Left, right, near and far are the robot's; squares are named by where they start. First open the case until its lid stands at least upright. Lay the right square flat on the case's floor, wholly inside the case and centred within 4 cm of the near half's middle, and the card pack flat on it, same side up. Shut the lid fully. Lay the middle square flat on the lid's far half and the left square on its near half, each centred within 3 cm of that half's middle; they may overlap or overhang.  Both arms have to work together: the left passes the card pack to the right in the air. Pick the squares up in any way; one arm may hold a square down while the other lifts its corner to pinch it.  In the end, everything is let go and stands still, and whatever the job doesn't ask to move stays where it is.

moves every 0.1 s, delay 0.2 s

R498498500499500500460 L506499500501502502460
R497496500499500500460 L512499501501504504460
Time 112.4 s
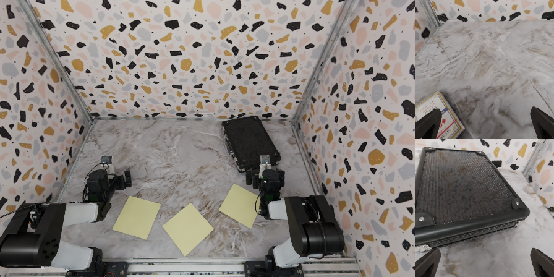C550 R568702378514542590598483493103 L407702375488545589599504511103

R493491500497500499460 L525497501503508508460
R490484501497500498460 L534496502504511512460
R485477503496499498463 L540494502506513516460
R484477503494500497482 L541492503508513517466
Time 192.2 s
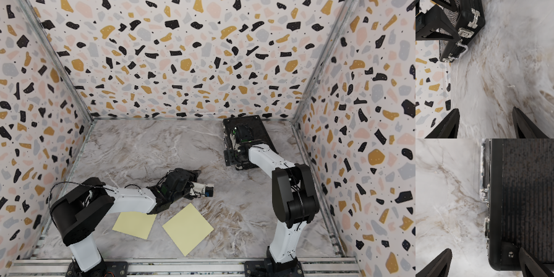C550 R538702391490590543598501522076 L496701366551552569500580440066

R484442486515490505483 L468487504499486486500
R479452479515489505500 L468486505500486486500
R478466474514489504500 L471485505500486486500
R476476469513490504500 L468487504500486486500
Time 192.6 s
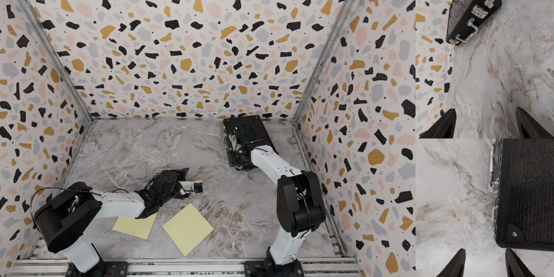C550 R535695386486589543596502527045 L485699367547548574517577439070

R480474483514492504500 L477488504500489488500
R479469488516493506500 L476488504500489488500
R479468488517493507500 L474488504500488488500
R475471479517492507500 L467490503499487487500
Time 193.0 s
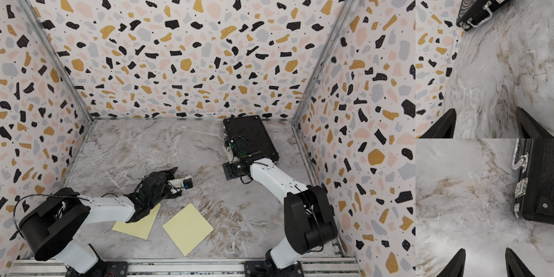C550 R530697372482589541593502536045 L476697367542545579533574441070

R479469487516494507500 L475490503500489490500
R479470489516495507500 L476490503500489489500
R479471487516495508500 L475491503500489489500
R476474478516494508500 L467492502499487488500
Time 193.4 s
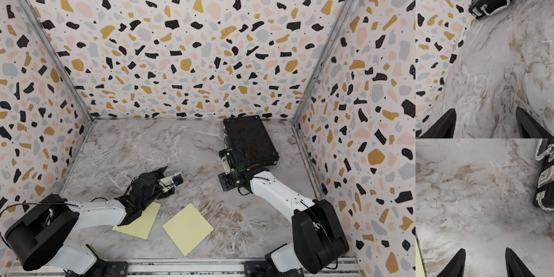C550 R525697362477588542590503544045 L466695367536543583546569444070

R480472487515496507500 L475492503500490490500
R480471489516497508500 L475492502499490490500
R479473488516497508500 L473494501498489490500
R477476478515495508500 L467496500497488489500
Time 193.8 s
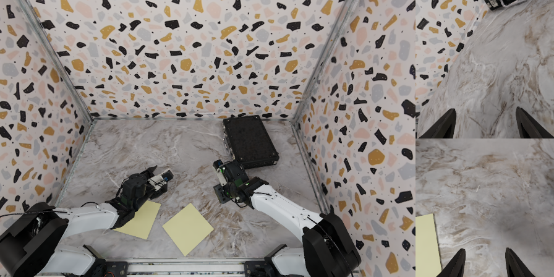C550 R519698351472586542586503551045 L457694367530541586559563450070

R481474488514497508500 L476498500498491491500
R481475490514498509500 L476500499497491491500
R479479487514498510500 L474502498496491491500
R475482478514496510500 L468500498495489489500
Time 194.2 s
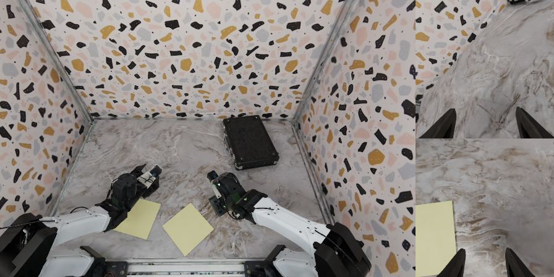C550 R515699341468585542582502557045 L447691368523539589571557458070

R480478488514498510500 L477499498496492491500
R482485496514498512500 L476501498496492490500
R482493500514498512500 L470504497494490489500
R483497500513497512500 L469504497494490489500
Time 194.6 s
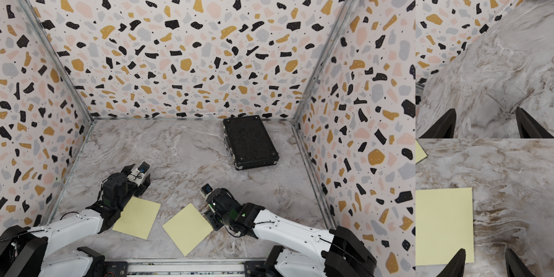C550 R510703331465584542577500564045 L437690368515538591581549466070

R481494504513496513500 L467501497495489488500
R480491512513498514500 L467502496494489487500
R481489514512498513500 L470504496494490488500
R481482515512498513500 L469504496494490487500
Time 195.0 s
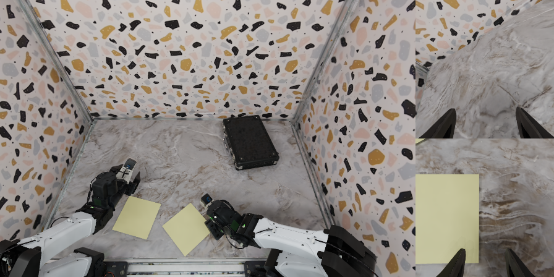C550 R510711327462582542574499567045 L425688368506539592589538477070

R480474515512498513500 L468503497494490486500
R481471515511499512500 L471501498495491488500
R483472514510499511500 L471497499496490487500
R485474512509499510500 L472493501497491487500
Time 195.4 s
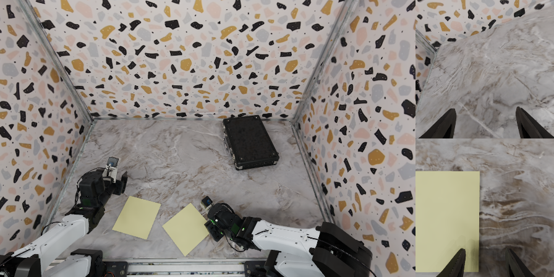C550 R510714327460580544574500568045 L412690366497544590596526491070

R486474512509499509500 L472490503498491487500
R487476511508499509500 L475490503498492489500
R490480509507500507500 L481492503498494490500
R493487507505500504500 L484493503498496491500
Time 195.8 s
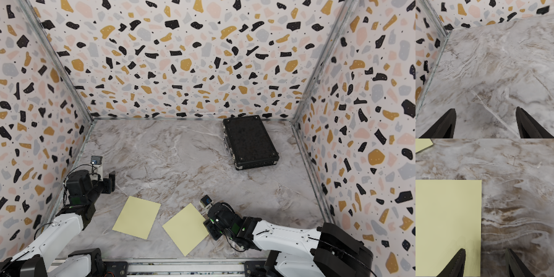C550 R508711328457577546573500568045 L400690365490548587599515504070

R496493504503501502500 L487495503499497492500
R498496503 L491496504499498494500
R499497501 L495497504499499495500
R499498500 L495495505499499496500
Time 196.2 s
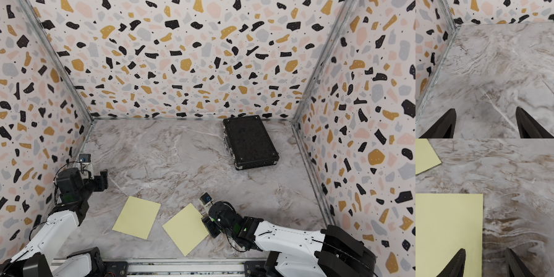C550 R506708330453573550573500568045 L394689365487550586599507512070

L493494505500499496500
L492494505500498497500
L492495505500498497500
L495494505
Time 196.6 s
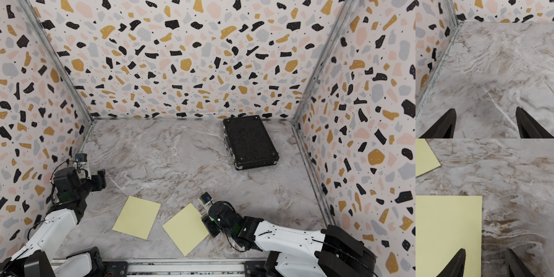C550 R506707330453572551573500568045 L391689365486551585599503515070

L497494505
L499494505
L500494505
L500494506
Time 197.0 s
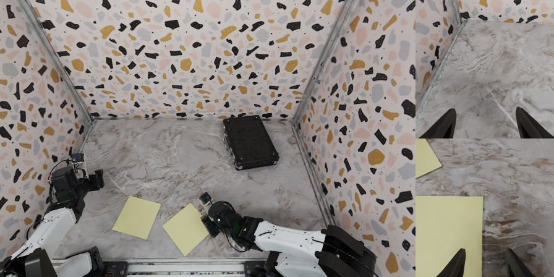C550 R506707330453572551573500568045 L390689364485552584598501517070

L500494506
L500495505
L500498502
hold
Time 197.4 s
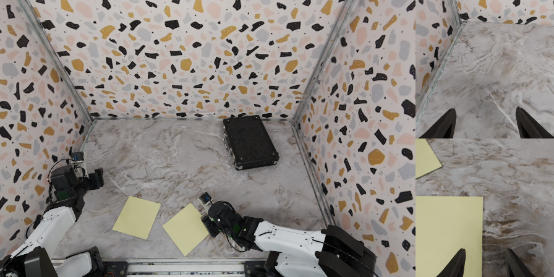C550 R506707330453572551573500568045 L390688365485552584599501517070

hold
hold
hold
R498506500
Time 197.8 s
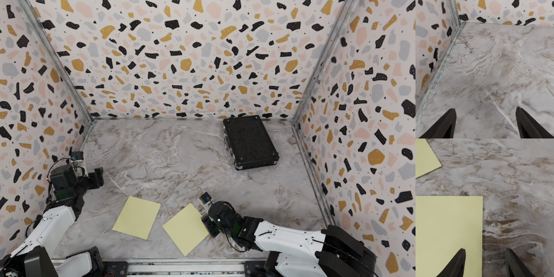C550 R506707330453572551573500568045 L390688366486552585599500516070

R496511500
R493521500
R492529501
R495530500
R498526501
R498516502502501503500
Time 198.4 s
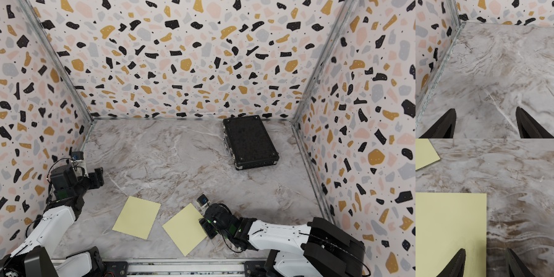C550 R504713330454574549573500569045 L390688366486552584599500516070

R498512502502500503500
R500510501
R501511500
R504510499500500500472
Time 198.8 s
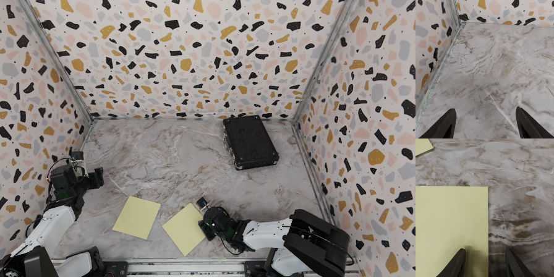C550 R503718330453573550573500568045 L390688366486552584599500516070

R505510498499500499472
R507509497499500498478
R507509497499500498493
R507508497499500498493
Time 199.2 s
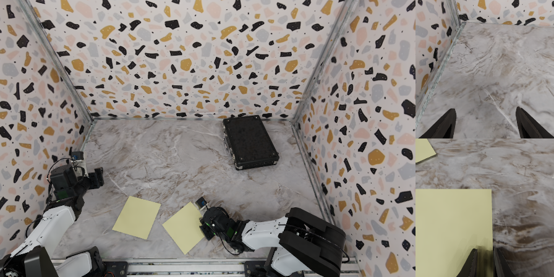C550 R501718331452571551573501568015 L390688366486552584599500516070

R507507497
R507504497499500498492
R507500497499500498492
R507493497499501498493
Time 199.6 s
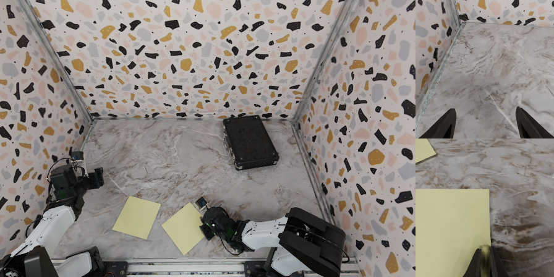C550 R501718331452571551573501568008 L390688366486552584599500516070

R505487497
R503472497499503498493
R502460496499504498493
R504449495499505497493
